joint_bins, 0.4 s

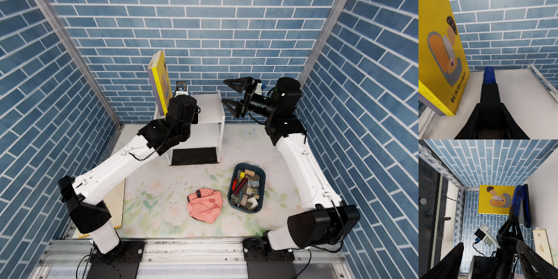R joints 7 88 95 -2 -54 91, 404 -124 499, 50 87 5, 7 2 -100, 76. L joints -45 106 114 -27 -47 -11, 439 30 419, 97 5 -23, 4 -100 -6, 28. Camera -56 -58 802, 64 -1 -77, -1 -100 1

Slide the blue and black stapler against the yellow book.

113 118 121 127 114 131 210 135 121 120 123 135 125 0
